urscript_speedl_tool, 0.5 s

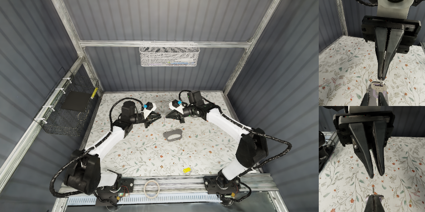R 55 624 426, -93 35 -6, -7 -3 100, 2. L 3 622 426, 94 21 27, 28 0 -96, 13. Camera 876, 1 78 63, 100 -1 0

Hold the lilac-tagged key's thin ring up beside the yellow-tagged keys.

speedl(in_tool([0.002, 0.038, 0.024, -0.30, 0.29, 0.57]), a=5) # right
rq_move(255) # right
speedl(in_tool([0.023, -0.017, -0.004, -0.03, 0.22, -0.46]), a=5) # left
rq_move(223) # left
